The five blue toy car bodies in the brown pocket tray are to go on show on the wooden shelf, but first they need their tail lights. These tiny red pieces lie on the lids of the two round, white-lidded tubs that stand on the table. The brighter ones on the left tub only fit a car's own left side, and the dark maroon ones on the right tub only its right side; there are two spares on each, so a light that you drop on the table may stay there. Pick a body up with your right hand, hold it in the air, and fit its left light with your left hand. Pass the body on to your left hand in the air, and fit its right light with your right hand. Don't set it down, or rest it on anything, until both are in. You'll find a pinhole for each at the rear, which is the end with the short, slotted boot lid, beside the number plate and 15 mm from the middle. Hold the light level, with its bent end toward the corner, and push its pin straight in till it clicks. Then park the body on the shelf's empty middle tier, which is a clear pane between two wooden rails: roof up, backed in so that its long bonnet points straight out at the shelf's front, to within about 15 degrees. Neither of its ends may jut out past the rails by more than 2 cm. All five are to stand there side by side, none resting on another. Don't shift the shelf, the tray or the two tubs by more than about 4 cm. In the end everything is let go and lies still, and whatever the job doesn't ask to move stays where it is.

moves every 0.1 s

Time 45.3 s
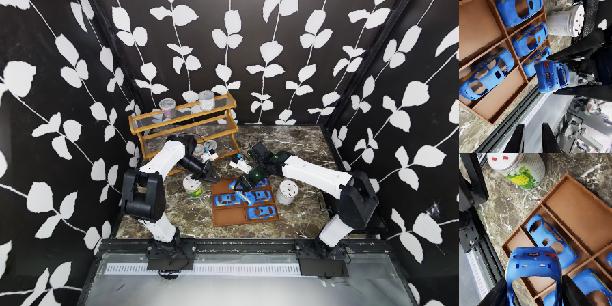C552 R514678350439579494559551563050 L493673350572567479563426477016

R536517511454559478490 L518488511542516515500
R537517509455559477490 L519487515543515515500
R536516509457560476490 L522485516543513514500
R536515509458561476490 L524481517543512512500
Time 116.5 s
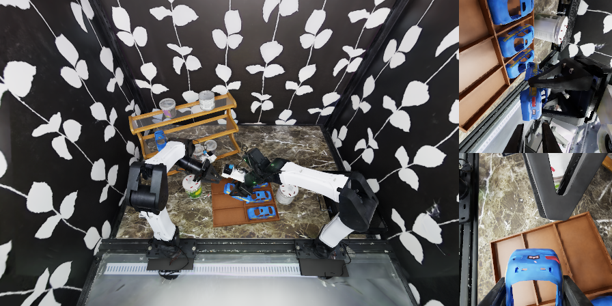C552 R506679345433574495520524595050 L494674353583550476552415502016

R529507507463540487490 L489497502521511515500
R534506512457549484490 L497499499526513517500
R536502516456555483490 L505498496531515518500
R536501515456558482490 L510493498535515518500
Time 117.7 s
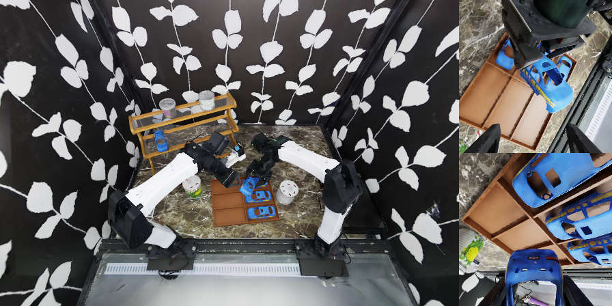C552 R531686358460591485573521435050 L511662349553583515556478420069

R532503506475546478490 L531493513531500499509
R526501505482533483490 L535509515523499498500
R520499501490520488490 L529522520515497498500
R516497499494511491490 L526526523511496498500
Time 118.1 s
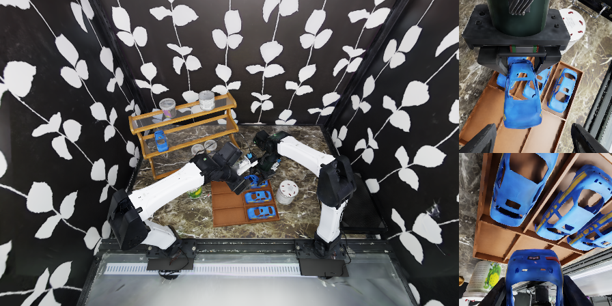C552 R536688360466592481550501413050 L521666349554580526552492415073

R514497498496506493490 L520524522508496498500
R513497498497504494490 L518521519507496498500
R513497498498502494490 L515516515506497498500
R512497499498502494490 L512513512505497499500
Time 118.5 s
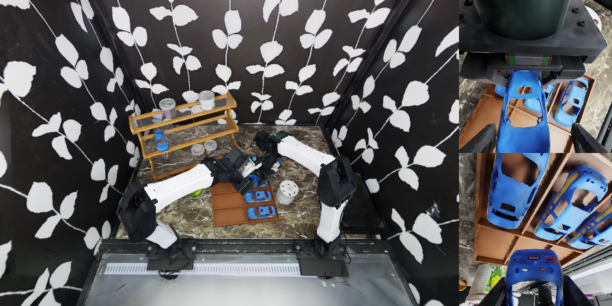C552 R537687359467593481547499412050 L526674352553580528553494416073

R511497499498501495490 L508509510505498499500
R508498498498501497490 L505506508505498499500
R505501497 L503503507505498499500
R502502497 L502502506505498499500
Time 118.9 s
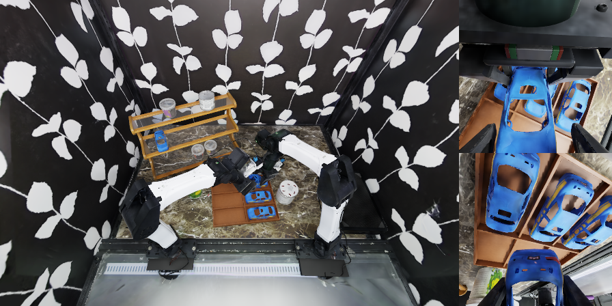C552 R539686359470593480546496411050 L527676353553580528553494416073

R500501498 L501502506504498499500
R500501499 L501502505504498500500
L500502505504498500500
L500502504503498500500
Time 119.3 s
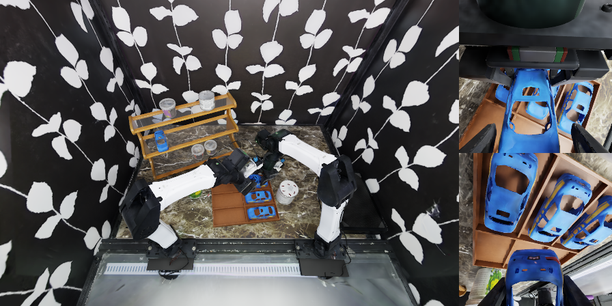C552 R540686359470593480546496411050 L527676353553579530554496416073

L500500504
L500499503
L501498502
hold
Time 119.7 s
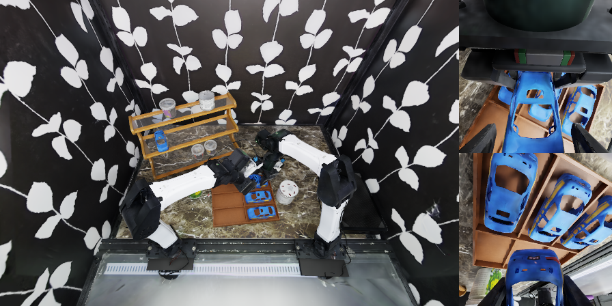C552 R540686359470593480546496411050 L527676354553579532555497416073

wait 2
L501499499501501500500
L501498500502503500500
L502497500502503500500
L502496501502503500500
L501496501502503500500
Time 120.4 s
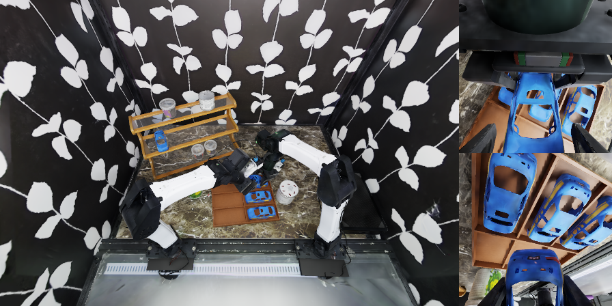C552 R540687359470593480546495411050 L527676354553578532554498416073

L502496501
L501496501
L501497501
L501497501
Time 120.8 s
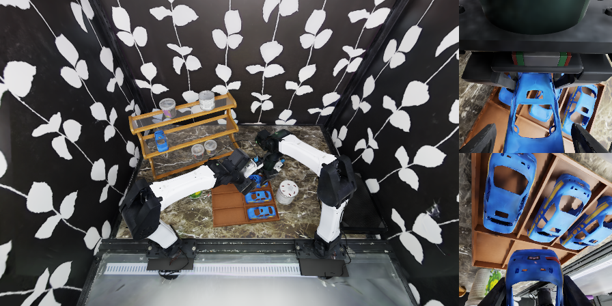C552 R540687359470593480546495411050 L527676354553578532553498415073

L501496501
L501497501
L501497501
L501497501
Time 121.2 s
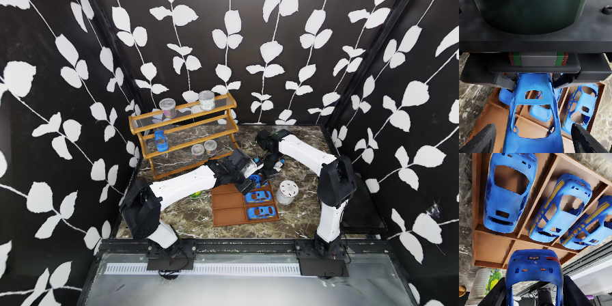C552 R540687359470593480546496411050 L527676354553578532552499415073

L501497501
L501497501
L501498501
hold
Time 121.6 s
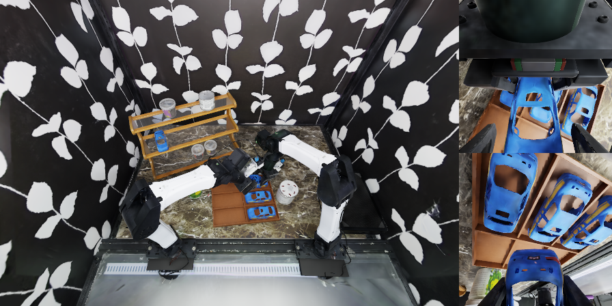C552 R540687359470593480546496411050 L528675355554578533552499415073

hold
hold
L500501499499500500460
L500501499499500500460
